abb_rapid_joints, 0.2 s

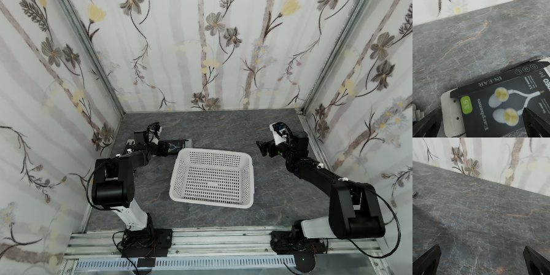R joints 3 80 39 15 -21 -10, 401 -217 155, 81 41 -42, 45 -89 0, 95. L joints 8 96 45 10 14 15, 430 315 73, 75 -15 -64, -24 -97 -5, 95. Camera -155 44 883, 61 3 -79, 2 -100 -2
T_ROB_R: MoveAbsJ [3.5,80.2,38.5,15.1,-21.0,-10.0], vmax, fine, tool0;
T_ROB_R: g_MoveTo 95.0;
T_ROB_L: MoveAbsJ [7.8,95.5,45.4,9.6,13.7,14.6], vmax, fine, tool0;
T_ROB_L: g_MoveTo 95.0;

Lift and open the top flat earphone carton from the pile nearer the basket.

T_ROB_R: MoveAbsJ [4.2,80.7,45.1,9.9,-31.0,-12.0], vmax, fine, tool0;
T_ROB_L: MoveAbsJ [7.7,100.6,57.0,-7.2,17.6,26.6], vmax, fine, tool0;
